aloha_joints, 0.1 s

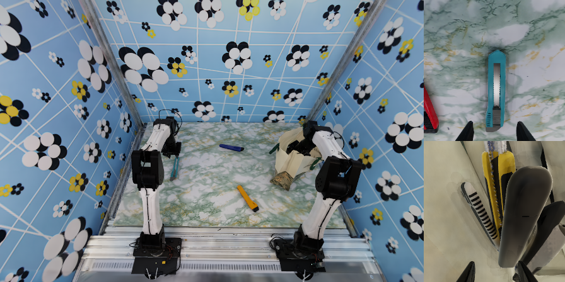R joints -11 116 100 -68 -13 44, 412 -349 105, 15 19 -97, -80 -55 -23, 39. L joints -2 125 112 -77 0 -2, 424 288 88, -1 0 -100, -1 -100 0, 39. Camera -120 71 885, 64 0 -77, 1 -100 0
[-0.035, 2.187, 1.958, -1.341, 0.006, -0.033, 0.43, -0.193, 2.016, 1.738, -1.180, -0.225, 0.774, 0.42]

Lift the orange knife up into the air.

[-0.035, 2.187, 1.958, -1.341, 0.006, -0.033, 0.44, -0.197, 2.011, 1.732, -1.191, -0.245, 0.761, 0.41]
